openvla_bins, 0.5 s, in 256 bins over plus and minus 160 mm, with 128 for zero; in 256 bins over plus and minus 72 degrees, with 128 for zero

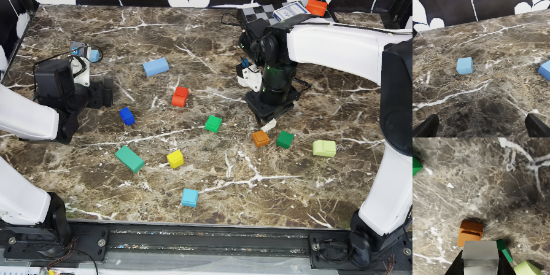R 138 -42 753, 0 52 85, 86 -44 27, 30. L -288 -145 811, 0 -53 85, 98 15 9, 93. Camera 689, 0 -52 -86

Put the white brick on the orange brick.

127 143 134 127 130 129 0 128 128 128 128 128 128 255
